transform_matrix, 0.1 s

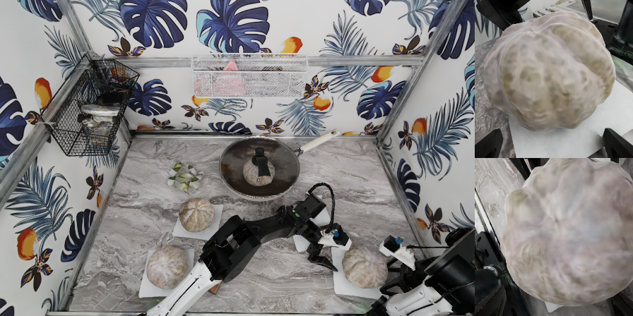R 113 -373 56, 9 63 -77, 71 -58 -39, 92. L 200 -271 26, -53 -73 -42, -77 63 -12, 92. Camera -99 67 864, 66 -4 -75, -7 -100 -1
right matrix: 0.694 0.715 0.089 0.113 0.518 -0.581 0.628 -0.373 0.501 -0.389 -0.773 0.056; gripper: 0.092
left matrix: -0.348 -0.771 -0.534 0.200 -0.263 0.627 -0.733 -0.271 0.900 -0.115 -0.421 0.026; gripper: 0.092

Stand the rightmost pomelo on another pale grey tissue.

right matrix: 0.681 0.730 0.048 0.106 0.546 -0.551 0.631 -0.374 0.487 -0.404 -0.775 0.061; gripper: 0.093
left matrix: -0.343 -0.772 -0.535 0.202 -0.264 0.626 -0.734 -0.266 0.902 -0.110 -0.418 0.038; gripper: 0.093
